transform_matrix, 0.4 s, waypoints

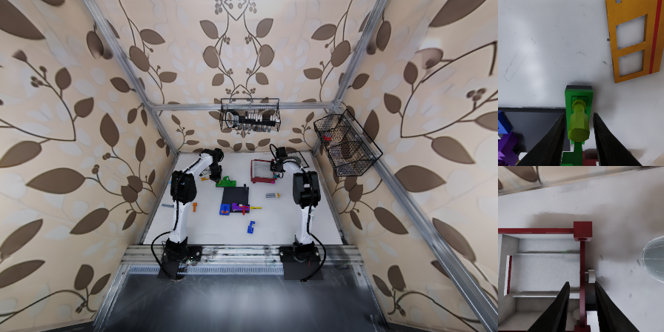R 518 -223 70, 49 14 -86, -1 -99 -17, 34. L 434 168 63, 0 0 -100, 100 1 0, 37. Camera -140 -64 896, 64 2 -77, 1 -100 -2
right matrix: 0.869 -0.009 0.495 0.518 -0.090 -0.986 0.140 -0.223 0.487 -0.166 -0.858 0.070; gripper: 0.034
left matrix: -0.015 1.000 -0.004 0.434 1.000 0.015 0.003 0.168 0.003 -0.004 -1.000 0.063; gripper: 0.037

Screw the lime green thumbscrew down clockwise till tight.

right matrix: 0.869 -0.009 0.495 0.518 -0.090 -0.986 0.140 -0.223 0.487 -0.166 -0.857 0.070
left matrix: -0.002 1.000 0.005 0.434 1.000 0.002 -0.001 0.167 -0.001 0.005 -1.000 0.067; gripper: 0.038
